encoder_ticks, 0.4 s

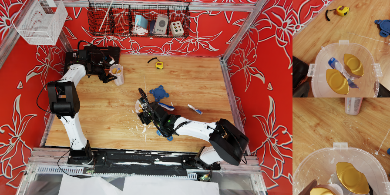R joints 56 87 41 8 8 7, 252 15 94, 57 56 -61, 70 -71 0, 70. L joints 3 120 93 -35 47 54, 493 218 119, 38 -70 -60, -89 -46 -2, 92. Camera -112 -10 908, 48 1 -88, 4 -100 1
2686,3037,2511,2135,2145,2126,70,2079,3413,3108,1646,2579,2667,92

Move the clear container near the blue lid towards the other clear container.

2686,3037,2511,2135,2145,2126,59,2059,3435,3096,1694,2560,2637,93
